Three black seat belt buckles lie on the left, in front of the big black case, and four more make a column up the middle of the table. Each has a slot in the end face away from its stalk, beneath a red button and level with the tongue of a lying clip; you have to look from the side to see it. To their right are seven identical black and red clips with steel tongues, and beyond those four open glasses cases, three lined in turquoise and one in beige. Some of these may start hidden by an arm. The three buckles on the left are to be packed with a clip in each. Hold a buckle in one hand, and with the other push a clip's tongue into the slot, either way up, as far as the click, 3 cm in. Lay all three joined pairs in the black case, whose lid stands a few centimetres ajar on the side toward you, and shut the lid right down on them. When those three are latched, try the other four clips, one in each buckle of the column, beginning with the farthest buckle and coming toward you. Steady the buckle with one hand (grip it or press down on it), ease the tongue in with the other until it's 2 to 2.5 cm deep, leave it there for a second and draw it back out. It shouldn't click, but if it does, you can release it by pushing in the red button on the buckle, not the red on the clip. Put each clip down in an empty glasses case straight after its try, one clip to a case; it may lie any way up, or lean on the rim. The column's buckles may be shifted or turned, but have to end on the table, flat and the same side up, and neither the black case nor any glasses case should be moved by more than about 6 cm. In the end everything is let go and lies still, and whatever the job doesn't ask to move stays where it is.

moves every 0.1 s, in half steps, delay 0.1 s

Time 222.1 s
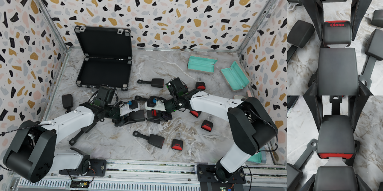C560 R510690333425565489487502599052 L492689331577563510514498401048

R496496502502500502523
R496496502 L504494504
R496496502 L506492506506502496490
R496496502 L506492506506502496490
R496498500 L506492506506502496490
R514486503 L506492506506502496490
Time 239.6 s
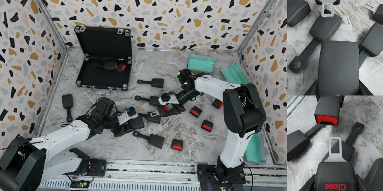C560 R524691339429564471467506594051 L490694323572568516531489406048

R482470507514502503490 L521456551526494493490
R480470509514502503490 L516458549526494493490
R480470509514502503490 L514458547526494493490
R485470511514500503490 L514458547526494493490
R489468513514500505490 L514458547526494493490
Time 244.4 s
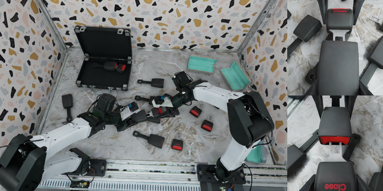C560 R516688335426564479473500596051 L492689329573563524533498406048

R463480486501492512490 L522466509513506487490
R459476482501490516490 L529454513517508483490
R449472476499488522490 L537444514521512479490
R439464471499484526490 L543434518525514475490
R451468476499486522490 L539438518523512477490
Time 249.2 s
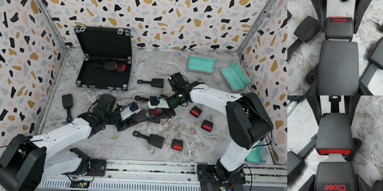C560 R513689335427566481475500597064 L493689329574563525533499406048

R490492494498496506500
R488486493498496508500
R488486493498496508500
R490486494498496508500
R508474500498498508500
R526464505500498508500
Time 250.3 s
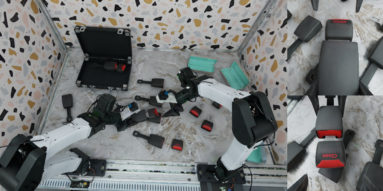C560 R525684340426565483479501598075 L491689330573563525533499406048

R590476500502514502500 L476492541502512500490
R590488498500520502500 L478482545506518496490
R590500494498524500500 L478478547508520496490
R562502489498516500500 L487482529506520496490
R560502493500516500500 L483484527504522496490
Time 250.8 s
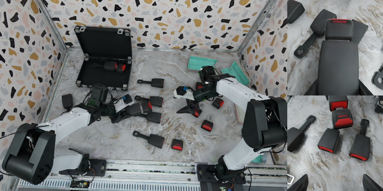C560 R543682344424565496495501600075 L484689341572564525532501405048

R568504497500520500500 L476486533502526494490
R584508498500526500500 L462488552500524494490
R564504497500520500500 L476488533500522494490
R560502497502518500500 L477488527500524494490
R562504499502520498500 L475488525498528492490
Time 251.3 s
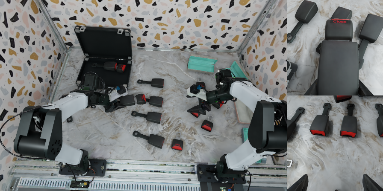C560 R556683346425565506510502600075 L477689352573564522525505403048

R580508500502528498500 L466488540496528490490
R562506499502520498500 L471490525496522490490
R560506499504520498500 L475488517494522490490
R566508503504522496500 L477488515491526488490
R580510506502526496500 L470486534489526487490
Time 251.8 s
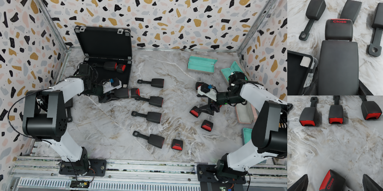C560 R569684348427565518526502597075 L469689364574565517515509402048

R562508503502520496500 L475488519489520487490
R560510503502520496500 L475486511487520487490
R568514505502522496500 L476484507485522485490
R584518508500528496500 L471484525485524485490
R566520505498522496500 L478486509483516485490
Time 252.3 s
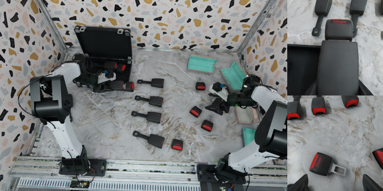C560 R583685350431565532542500591075 L461688377575565512503514401048

R560524505498520496500 L476486503481516485490
R567524509498522496500 L476484501479518483490
R583526512498528496500 L469484522479520483490
R569520509498524496500 L476488503477514483490
R555516509498520494500 L474496493475508485490
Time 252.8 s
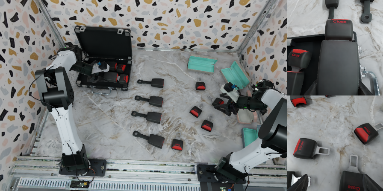C560 R598689352438565544558501581075 L451689393575565508493521402048

R547516510498516494500 L475498489473506485490
R553520509498518494500 L466502510477504487490
R546520508498516494500 L472504503477502487490
R532514502498512494500 L485526473467500486490
R516508501498506496500 L502536450459500484490
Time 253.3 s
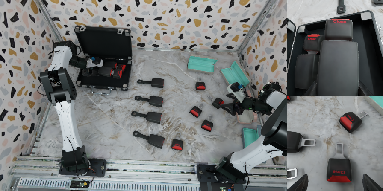C560 R605690354442565549564500577075 L444691402575565509491524403048

R512508499496504496500 L511542445457502484490
R510508498496504496500 L512540449463500486490
R510508498496502496500 L514534453469500485490
R510508496 L512522455473500487490
R508508496 L510514461477500487490
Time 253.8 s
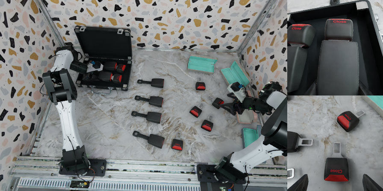C560 R605691355443566549565500576075 L443700399577564502490515402048

R506506496 L510510465479500489490
R502502498 L510514461477498489490
L510516457475498487490
L508512456475498487490
L508508458478500493490
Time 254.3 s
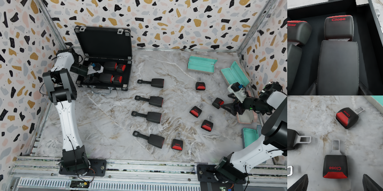C560 R606691354445567549566500575075 L444703398579561503492515401048

L508508460478502495490
L506508460478502497490
L504508460478502499490
L504508460478502499490
L504508460478502499490
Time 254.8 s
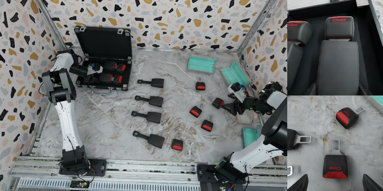C560 R606691354444567549566500575075 L443703398580560504493515401048

L504508460476502499490
L504508462476502499490
L504508462478502499490
L504506462478502499490
L504506466480502499490
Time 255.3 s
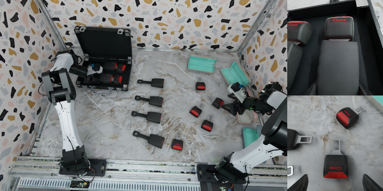C560 R606691354444567549566500575075 L444703397581559503494514401048

L503506470482502501490
L501504476486502501490
L501504482488502501490
L501502488492502500490
hold
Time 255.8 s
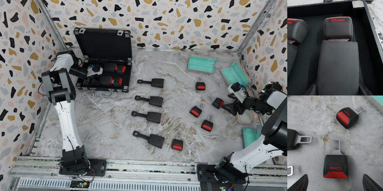C560 R606691354444567549566500575075 L444703393580560497492505400048

L502500506
L502500508
L502500508
L502500508
L502500508
L502500508
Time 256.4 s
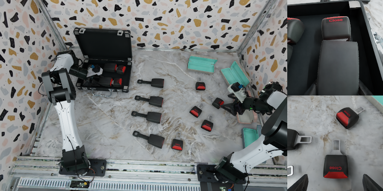C560 R606691354444567549566500575075 L444703392580560496492504400048

L502500508
L502500508
L502500508
L502500508
L502500508504500498514
L502500508504500500514
L500500508504500500512
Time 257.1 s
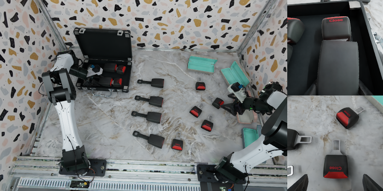C560 R606691354444567549566500575075 L444703393580560497492505400059

hold
hold
hold
L486478499496496500500
L474454499492494500500
L463438512502492504500
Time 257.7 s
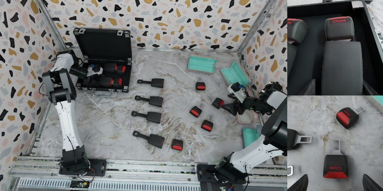C560 R606691354444567549566500575075 L444702394580560497492506400059

L457430522512492505500
L453432528518492507500
L452430534522492509500
L464440498506488504500
L476460457486486497500
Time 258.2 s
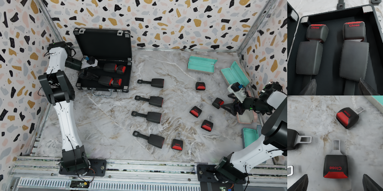C560 R606691354444567549566500575075 L438691401578562508495519402059

L484464427474482491500
L483434435482480493500
L472426455496466498516
L464434468504456500516
L459454474506446502509
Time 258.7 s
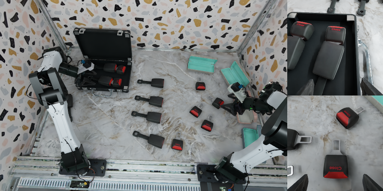C560 R606691354444567549566500575075 L436689386580559506509498400073

L453466488510442504500
L450472496512440505500
L450472500512440505500
L448470501512440505500
L448470499512440505500
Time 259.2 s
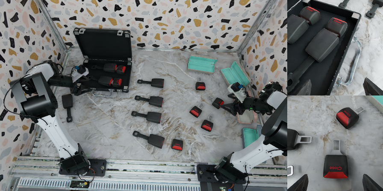C560 R606691354444567549566500575075 L430690378573561531542496409073

L446470497512440505500
L444472495510438508500
L442474495510438510500
L438476493509438512500
L436476493509436512500
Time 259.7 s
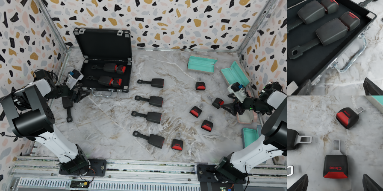C560 R606691354444567549566500575075 L425690371559562552569493428073

L434478493507436512500
L433478489507436512500
L431478489507434512500
L429478487509434512500
L427476486509434512500
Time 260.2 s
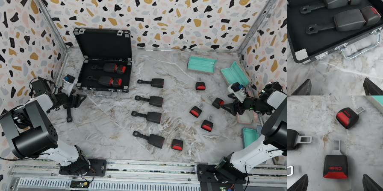C560 R606691354444567549566500575075 L419691364538565566589492456073

L427476484509432512500
L427476482509432512500
L427478480509432514500
L425480482509434514500
L433478489509446514500
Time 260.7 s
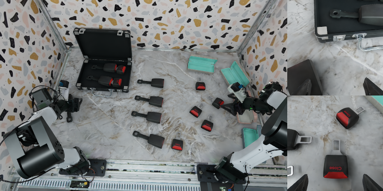C560 R606691354444567549566500575075 L412693358513568572599493488073

L438478493511452511500
L444478493511456511500
L447478491511460513500
L452476492511462513500
L456470500513470513500
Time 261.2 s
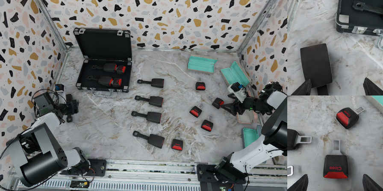C560 R606691354444567549566500575075 L407696354498571571599494508073

L458472500513472513500
L460472498513472513500
L460474494513470513500
L462472498515474513500
L466468504515478513500
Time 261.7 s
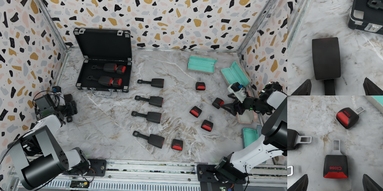C560 R606691354444567549566500575075 L405697352491572569598495519073

L470466507515484513500
L472464509515486513500
L474464509515488513500
L474464509515490515500
L478470509513492513500
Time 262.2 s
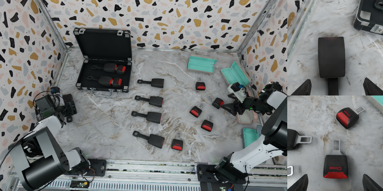C560 R606691354444567549566500575075 L403696352486570570597496524073

L486480507508494508500
L492492502504498504500
hold
hold
hold
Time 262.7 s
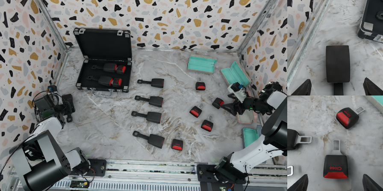C560 R606691354444567549566500575075 L401693353480566572596499527073

hold
R492516506502502502500 L500514510502500500500
R487530513 L499528522
R479548519502504504500 L495544530504500500500
R471560521502504506500 L496552536
R475558521502504504500 L494544532506498502500
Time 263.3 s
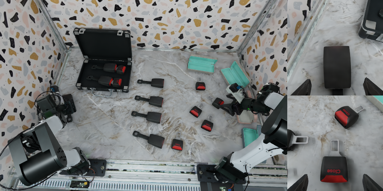C560 R604697356444566550566500575075 L401699356481567572597499526073

R483550521 L491534528508498504500
R493536516 L491522520510498504500
R495528512 L493516516508498504500
R496518506502502500492 L497508512506498502494
R494514502500500502492 L496504508504498502494
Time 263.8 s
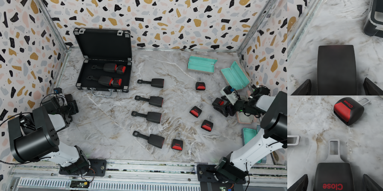C560 R603703359445565552568499574073 L400705359480564574596500526073

R492510498500500502495 L500504504500498500495
R490510496 L502510502
R492508496 L502512500
R492508496 L502512500
R492506496498500502460 L502510500498500498460
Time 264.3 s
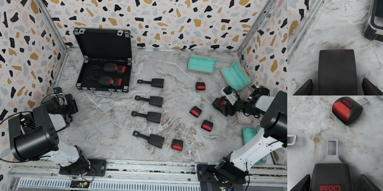C560 R603704359444565552568498574069 L399704359479563575596500527069

R494504498498500502460 L500506500498500498460
R496504498498500500460 L500502502500500500460
R498504498498500500460 L500502502500502498460
R498504498498500500460 L500502502500500500460
R500504498 L502502500500502498460
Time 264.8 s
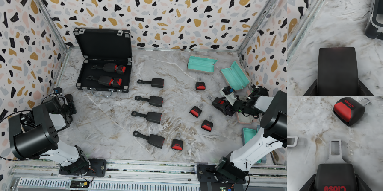C560 R602704359444564552568499574051 L399705359479563575596500527048

R500484498 L502474500
R500466498 L502448500
R498436496 L516412495500508500490
R498406498 L526376497504514502490
R482394501504490496490 L550388496508526504490
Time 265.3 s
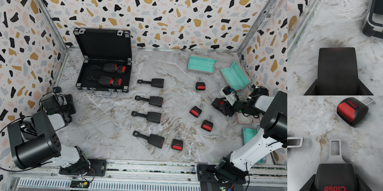C560 R601702357442565550567503574051 L401700357481566572596499527048

R466400500506482496490 L574422490506538502490
R460430492502480498490 L575468482500538500490
R447456483500476498490 L583488478498542498490
R443466481504472498490 L587488476502544500490
R449466486508474496490 L577480482508540502490
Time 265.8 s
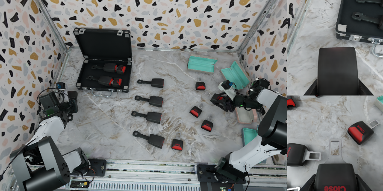C560 R593691357437565543559504580051 L412690355494567574600498509048

R447466489510472496490 L579476482510542504490
R443468489510470498490 L583476484512544503490
R451468490510474498490 L573476486512540501490
R447468491512472497490 L579478482512542501490
R445468491512470499490 L583478480512544501490
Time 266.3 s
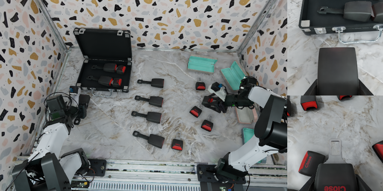C560 R581691353431566530544505590051 L427691350512567573599497486048

R452468494512474499490 L577478484512540501490
R446468493512472499490 L581478482512542499490
R442468493512470501490 L583478480510542500490
R450468494510474502490 L573478482510538500490
R446470493510472502490 L577478480512540497490
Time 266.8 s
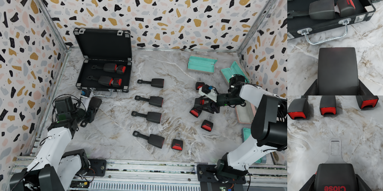C560 R568691350427566517525503597051 L443690345531567567592497460048

R444472493508472502490 L581480478512542497490
R448476493508474502490 L573480480512538497490
R445478491506472504490 L579478478512540497490
R443482489504472504490 L581478478512540495490
R450482492504476504490 L573478482512536495490
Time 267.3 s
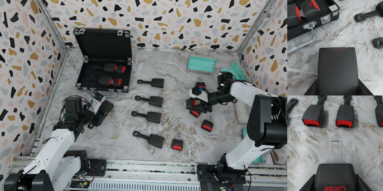C560 R557690348425566505508502600051 L457691341546567558580497441048

R443480491504474504490 L575478480512538495490
R441480491504472504490 L579478480512540495490
R448480493504474504490 L573476484512536495490
R443480489504474504490 L578470488514538493490
R441480487502472504490 L582464494518540491490
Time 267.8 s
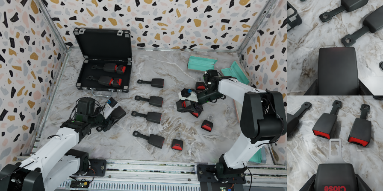C560 R546690345425566492490501600051 L470693334557569544565494424048

R449480490502476504490 L576458500519536489490
R441482489502474504490 L582450502521538487490
R443482485502476504490 L582446506523536485490
R441482485502476504490 L582446506521536485490
R447482487502482504490 L570448507519530485490
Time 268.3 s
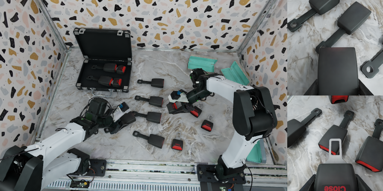C560 R535690342427566480475501597051 L481695329564570531549494413048

R460482492500490504490 L559448509519524485490
R466480494500494504490 L553448509519522485490
R470480499 L547452510517520485490
R472480505502498506490 L543452512517518485490
R474480507504500506490 L535452512517514485490
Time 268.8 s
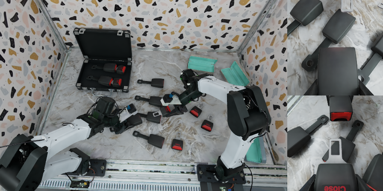C560 R527690338430566474467502594051 L489694328568570524538494408048

R476480509504500506490 L529452515515512485490
R476480507504502506490 L525452515515510485490
R476480505504502506490 L525454515515508485490
R482480507504502506490 L523456513515508485490
R488480505502502506490 L523456513515508485490
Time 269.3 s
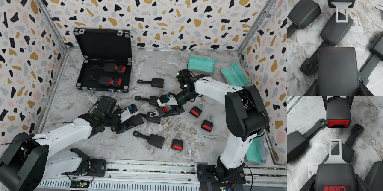C560 R523690338429566474467502594051 L490694328569569523537495407048

R494480504 L521458513513508487490
R496480504 L515466511511506489490
R496480504 L508476506508504494490
R496480504502500506490 L502490500
R496482504
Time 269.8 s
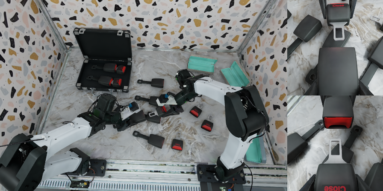C560 R523690338429566474468502595051 L493689329574563525533499406048

R496482504 L498504500
R498484504 L498504500
R500486504 L498504500
R500488504 L498504500
R500490504 L498504500
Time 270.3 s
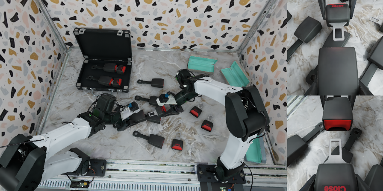C560 R522689338428564475467501595051 L493688329574563525532499405048

R500496502 L498504500
L498504500
L498504500
L498504500
L498504500
L498504500
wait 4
R494502498
R488502499
R484504499
R480504497
